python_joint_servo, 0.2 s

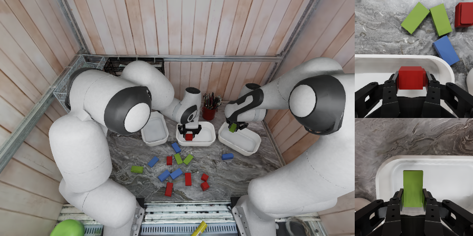R joints 2 4 -2 -149 0 153 -8, 437 -299 89, 0 0 -100, -60 -80 0, 29. L joints -26 16 -13 -132 -1 143 98, 385 -20 84, -11 0 -99, 1 100 0, 40. Camera -125 58 879, 63 -1 -77, -1 -100 0
right.servo_j([0.042, 0.070, -0.031, -2.609, 0.006, 2.678, -0.140])
right.gripper.move(0.029)
left.servo_j([-0.456, 0.283, -0.223, -2.309, -0.014, 2.495, 1.710])
left.gripper.move(0.040)

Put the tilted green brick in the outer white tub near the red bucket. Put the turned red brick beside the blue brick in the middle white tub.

right.servo_j([0.037, 0.112, -0.032, -2.595, 0.015, 2.707, -0.157])
right.gripper.move(0.000)
left.servo_j([-0.456, 0.284, -0.223, -2.309, -0.013, 2.495, 1.710])
left.gripper.move(0.000)
